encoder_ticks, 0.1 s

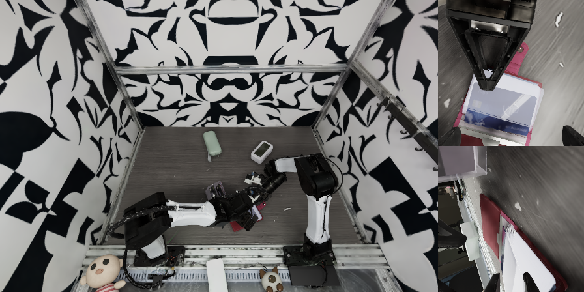R joints 16 123 67 -63 -54 -34, 219 -98 31, -49 70 -51, 29 -42 -86, 20. L joints -66 93 48 -4 -5 -19, 161 -63 70, 30 -54 -78, -75 -64 15, 90. Camera -122 64 896, 62 0 -78, 0 -100 0
2228,3447,2810,1332,1433,1663,20,1293,3111,2595,2002,1989,1828,90

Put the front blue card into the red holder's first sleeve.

2228,3447,2810,1332,1433,1663,20,1269,3161,2662,1900,1947,1647,91
